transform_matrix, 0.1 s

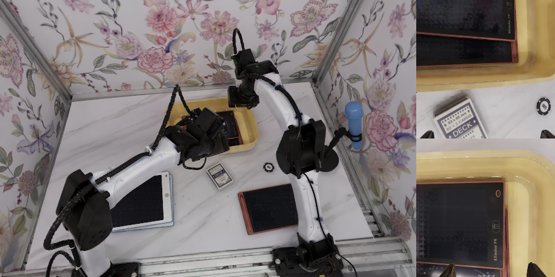R 519 -159 144, 35 13 -93, 2 -99 -13, 50. L 340 -51 155, 47 -32 -82, 4 -92 38, 76. Camera -84 -14 847, 55 -3 -84, -8 -100 -2
right matrix: 0.937 0.024 0.348 0.519 -0.023 -0.991 0.130 -0.159 0.348 -0.129 -0.929 0.144; gripper: 0.050
left matrix: 0.885 0.036 0.465 0.340 0.208 -0.923 -0.324 -0.051 0.418 0.383 -0.824 0.155; gripper: 0.076

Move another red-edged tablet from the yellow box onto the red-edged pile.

right matrix: 0.932 0.027 0.363 0.524 -0.013 -0.994 0.107 -0.146 0.363 -0.105 -0.926 0.134
left matrix: 0.895 0.028 0.446 0.367 0.154 -0.957 -0.248 -0.029 0.419 0.290 -0.860 0.141; gripper: 0.077
